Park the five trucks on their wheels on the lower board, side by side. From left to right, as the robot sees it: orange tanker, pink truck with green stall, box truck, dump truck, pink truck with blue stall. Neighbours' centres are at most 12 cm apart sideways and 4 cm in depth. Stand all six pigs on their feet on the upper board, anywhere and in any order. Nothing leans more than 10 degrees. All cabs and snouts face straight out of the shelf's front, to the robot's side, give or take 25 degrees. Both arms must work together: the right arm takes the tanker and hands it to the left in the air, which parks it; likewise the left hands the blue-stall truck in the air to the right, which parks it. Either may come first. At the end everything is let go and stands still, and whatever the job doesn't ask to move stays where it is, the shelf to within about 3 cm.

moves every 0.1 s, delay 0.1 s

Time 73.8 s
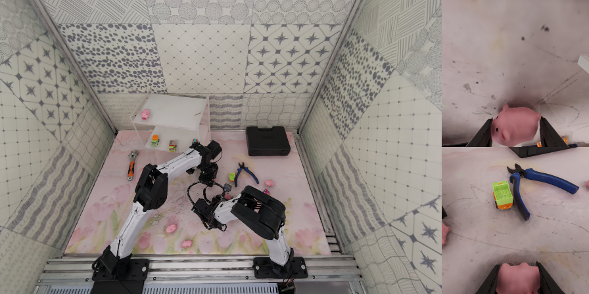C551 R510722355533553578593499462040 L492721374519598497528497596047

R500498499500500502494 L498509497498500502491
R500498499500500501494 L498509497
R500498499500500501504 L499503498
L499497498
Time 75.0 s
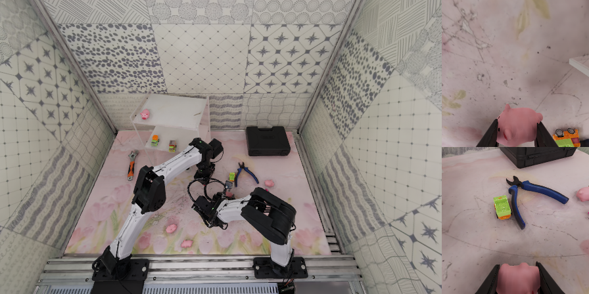C551 R511713355532553578592501461040 L482709368498600500540501592037

R494490489473512527500 L438454527535510517500
R490497487470514533500 L434469540536507515500
R482503487470515535500 L434486544534505515500
R475505488470516537500 L438493545533504516500
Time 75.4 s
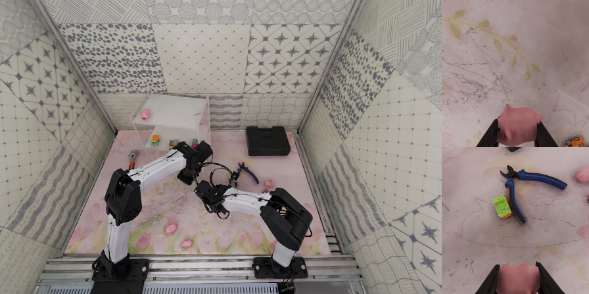C551 R510707355524575562584516449040 L462700368480595525552488585037

R466506492469518538500 L443498544532505518500
R460507495468519539500 L446500543531506520500
R457513500465521537500 L449501542529507525500
R458521501463521535500 L452500542528508530500
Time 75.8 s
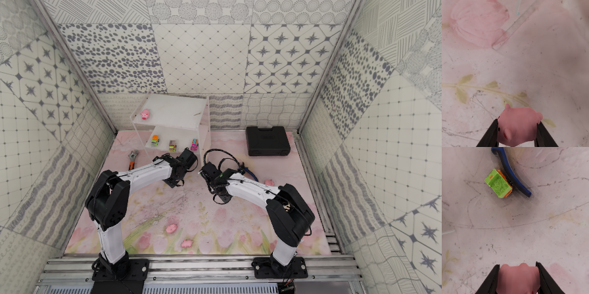C551 R503706356502593537563528428040 L441709374464583543560485579037

R461523501462520532500 L462496540524508532500
R464521501463519529500 L468496535520507534500
R469516500468516524500 L478496528515504529500
R474513499473513520500 L483495519512502525500
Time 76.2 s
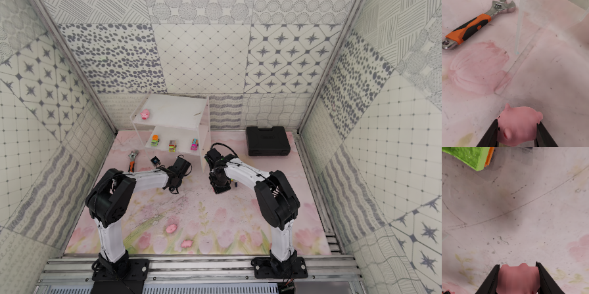C551 R495712360479598508538515409039 L428716381448563557571495570037

R481509495480508514500 L489488514511501517500
R485506495486505510500 L493485511510499511500
R488503495491502507500 L495485508509498506500
R491503497493501505500 L496487506507498504500
